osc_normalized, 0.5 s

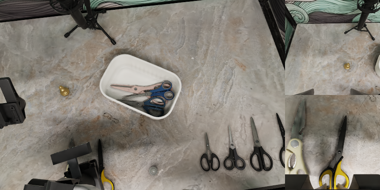R 118 135 32, 26 -9 -96, 15 -98 13, 22. L 336 302 215, 74 1 -67, 0 -100 -1, 74. Camera 139 6 735, 33 -5 -94, -14 -99 0

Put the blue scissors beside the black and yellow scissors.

[0.176, -0.106, 0.329, 0.096, -0.010, 0.272, 0.40, 0.000, 0.000, 0.000, 0.000, 0.000, 0.000, -1.00]
